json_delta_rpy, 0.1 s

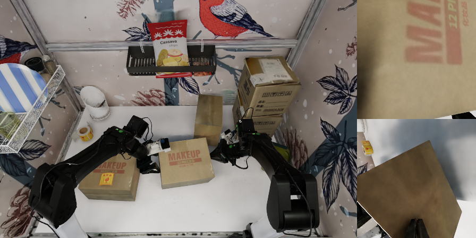R 316 -188 154, 21 71 -67, -25 -63 -74, 0. L 300 42 150, 0 -53 -85, -99 -13 8, 76. Camera -116 -43 909, 65 -2 -76, -4 -100 -1

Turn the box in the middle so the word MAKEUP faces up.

{"right": {"position": {"x": 3.3, "y": 2.3, "z": -3.5}, "rotation": {"roll": -0.6, "pitch": -0.8, "yaw": 0.1}}, "left": {"position": {"x": 12.9, "y": -3.0, "z": -5.3}, "rotation": {"roll": -0.2, "pitch": 1.9, "yaw": -1.4}}}
